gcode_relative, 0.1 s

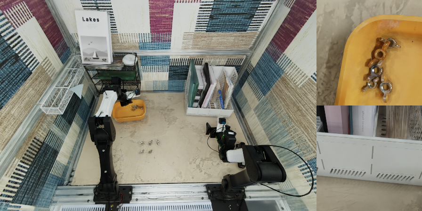R 368 -316 98, 97 -2 -26, -1 -100 4, 89. L 544 249 141, 41 -35 -84, -91 -27 -33, 21. Camera -104 64 904, 62 -1 -79, -2 -100 0

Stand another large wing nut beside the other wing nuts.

T2 G91 G1 X5.5 Y3.0 Z-5.4 A0.0 B-0.2 C0.0 S22.0
